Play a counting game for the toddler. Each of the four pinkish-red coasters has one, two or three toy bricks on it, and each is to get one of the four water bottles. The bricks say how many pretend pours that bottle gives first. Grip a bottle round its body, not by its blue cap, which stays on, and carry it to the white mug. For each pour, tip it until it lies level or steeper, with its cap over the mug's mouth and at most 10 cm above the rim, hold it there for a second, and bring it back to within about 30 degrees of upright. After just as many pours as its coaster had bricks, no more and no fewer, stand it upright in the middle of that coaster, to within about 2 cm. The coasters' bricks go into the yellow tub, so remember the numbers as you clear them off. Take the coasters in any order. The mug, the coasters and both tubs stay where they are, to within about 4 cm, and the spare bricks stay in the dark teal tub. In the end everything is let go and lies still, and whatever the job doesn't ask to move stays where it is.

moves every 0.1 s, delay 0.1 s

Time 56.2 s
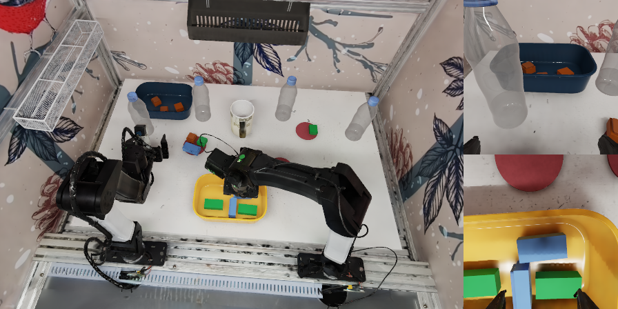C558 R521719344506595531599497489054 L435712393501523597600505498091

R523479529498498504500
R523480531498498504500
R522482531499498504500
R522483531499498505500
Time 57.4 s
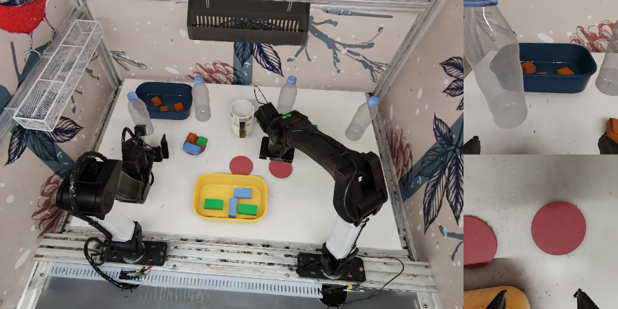C558 R550714370507596527598498481054 L435712393501523597600505498091

R523498537500496504500
R521498537501495504500
R520498539502494504500
R520498538502494504500
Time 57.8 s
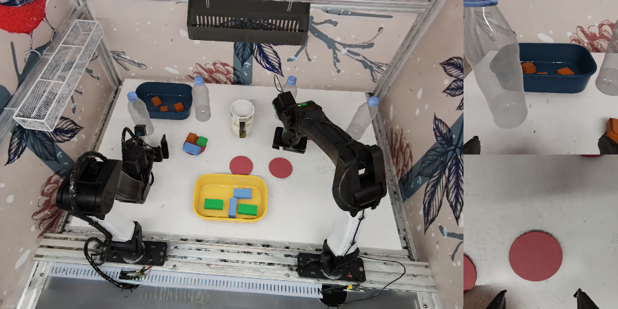C558 R561715380508596526598498480054 L435712393501523597600505498091

R521498539502494504500
R521498539503493504500
R522499539503492504500
R522500538503492504500
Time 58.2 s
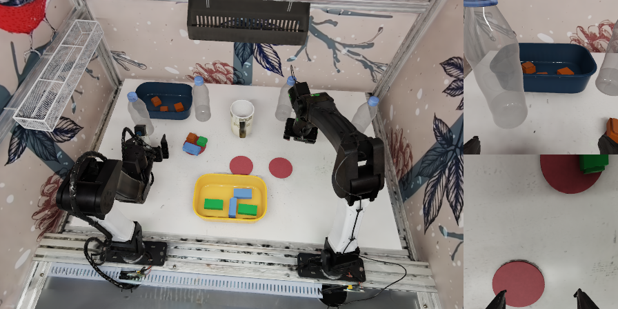C558 R571716390507596526598498482054 L435712393501523597600505498091

R522501540503492504500
R521502540504491503500
R521504539504491503500
R521506538504490503500
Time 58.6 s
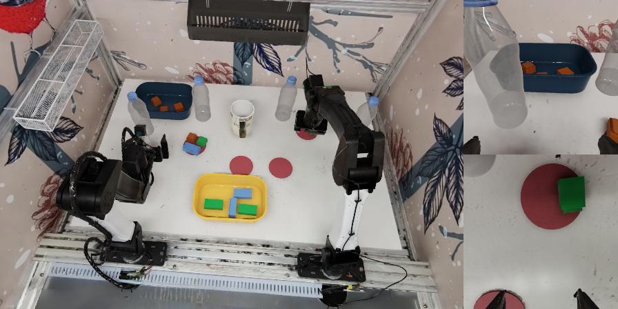C558 R581719401506596528599498485054 L435712393501523597600505498091

R520506537504491503500
R517505533504491503500
R513503528504492503500
R505500519503493503500
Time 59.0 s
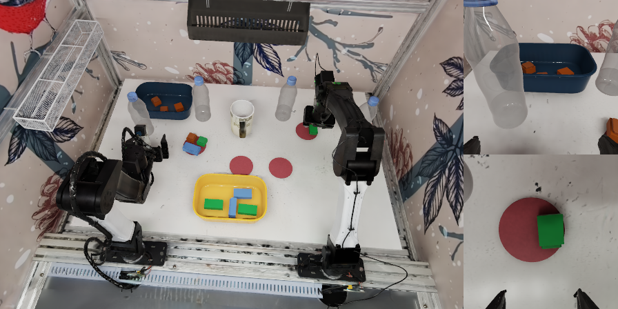C558 R590722410505595529599498490054 L435712393501523597600505498091

R502501516503494503500
R501503515503494503500
R502505515503495503500
R503505515503496503500
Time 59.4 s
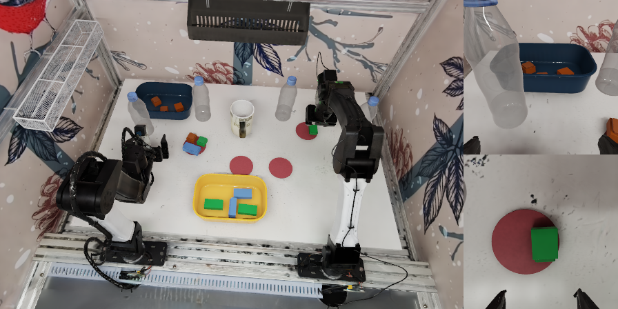C558 R592724412505596529600497493054 L435712393501523597600505498091

R503503516504496503500
R501501517504496504500
R501500517505496504500
R501500517505497504500
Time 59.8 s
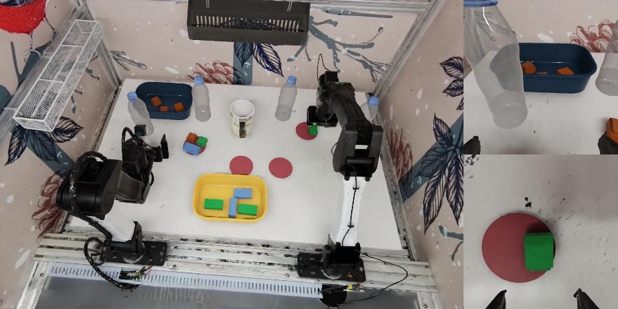C558 R593727414504596529600497494054 L435712393501523597600505498091

R500499514504497503500
R499498513504497503500
R498497511504497503500
R497496510504497503500
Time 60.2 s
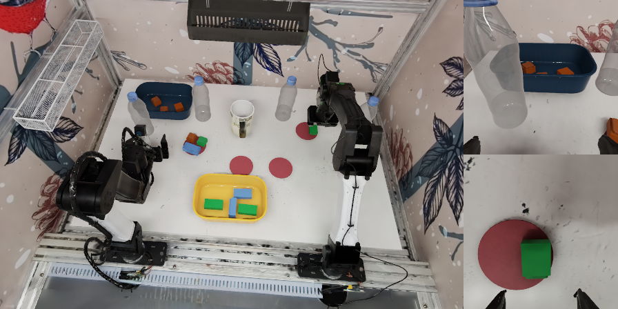C558 R594728415504596529600497495054 L435712393501523597600505498091

R497496510504498503500
R498496510504498504500
R498496509503498503500
R499497507502499502500
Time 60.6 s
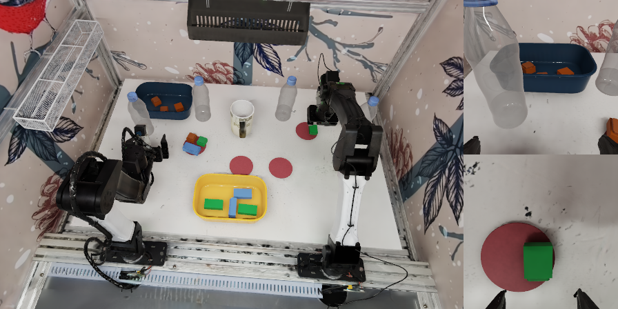C558 R594727417502595531600499496054 L435712393501523597600505498091

R499499504
hold
hold
hold
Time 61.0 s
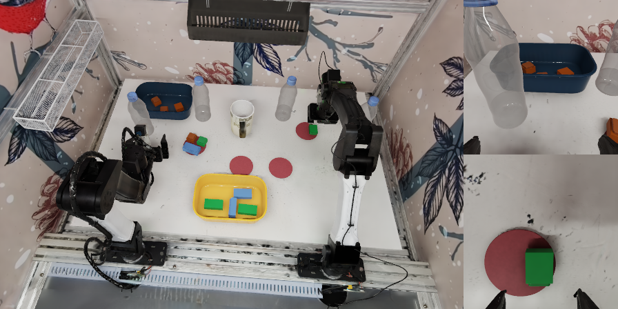C558 R594727418501595532600500497054 L435712393501523597600505498091

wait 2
R500510502501500500500
R500518504
R500524505502501500500
R500528501
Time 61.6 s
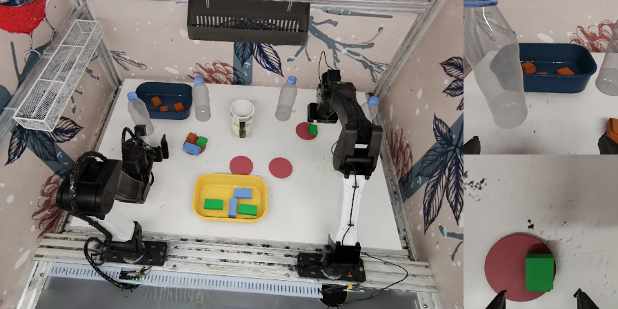C558 R594729420501594535600500497054 L435712393501523597600505498091

R500526499499501500500
R500520499
R500516500
R500516497498501500500
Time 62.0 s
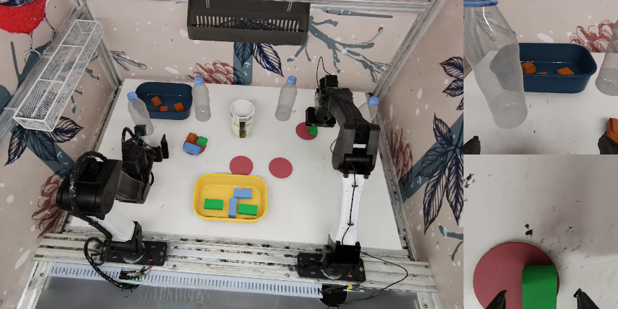C558 R594735420501594535600500497054 L435712393501523597600505498091

R500516496
R500518495
R500516495
R500513495
